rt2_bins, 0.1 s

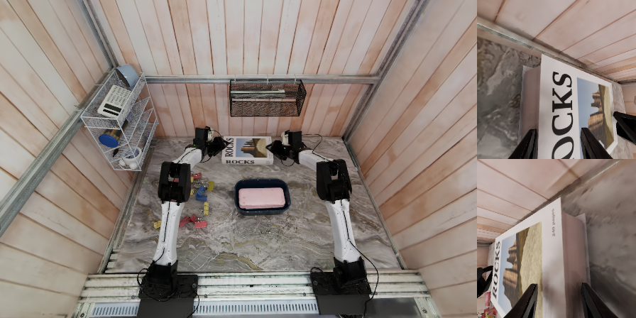R 629 -126 40, 61 55 -57, -5 -69 -72, 43. L 641 126 62, 60 -60 -53, -3 -68 73, 43. Camera -122 61 883, 63 -1 -78, -2 -100 0

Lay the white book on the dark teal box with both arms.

0 128 125 133 128 126 126 143 128 128 134 127 126 128 143
